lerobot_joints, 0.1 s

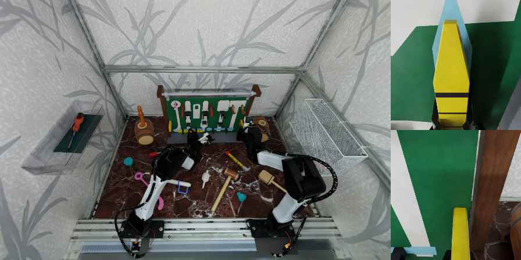R joints 12 100 51 34 11 3, 495 -223 167, 96 2 -27, 2 -100 0, 12. L joints -35 137 70 70 -50 92, 517 86 98, 97 23 0, 0 0 -100, 26. Camera -116 67 883, 64 -1 -77, -1 -100 1
{"right_j1.pos": 12.5, "right_j2.pos": 99.8, "right_j3.pos": 50.8, "right_j4.pos": 33.7, "right_j5.pos": 11.4, "right_j6.pos": 3.3, "right_grip.pos": 13, "left_j1.pos": -35.4, "left_j2.pos": 137.1, "left_j3.pos": 69.9, "left_j4.pos": 69.7, "left_j5.pos": -49.7, "left_j6.pos": 92.1, "left_grip.pos": 28}

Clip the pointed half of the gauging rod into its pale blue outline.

{"right_j1.pos": 12.5, "right_j2.pos": 99.2, "right_j3.pos": 49.8, "right_j4.pos": 34.0, "right_j5.pos": 11.4, "right_j6.pos": 3.4, "right_grip.pos": 39, "left_j1.pos": -37.1, "left_j2.pos": 135.5, "left_j3.pos": 67.3, "left_j4.pos": 70.9, "left_j5.pos": -52.7, "left_j6.pos": 92.1, "left_grip.pos": 29}
